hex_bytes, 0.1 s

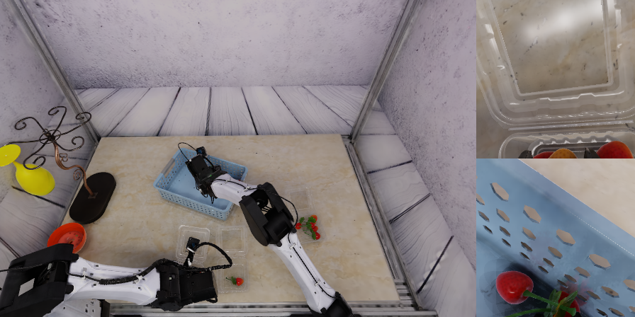R -113 849 664, -3 65 76, 95 -21 21, 15. L -164 836 286, -5 78 63, 95 24 -22, 31. Camera 874, -1 75 66, 100 1 0

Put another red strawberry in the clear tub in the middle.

84A8417467FC7F17F9DE584B7DF73A8077FE7FAA2C
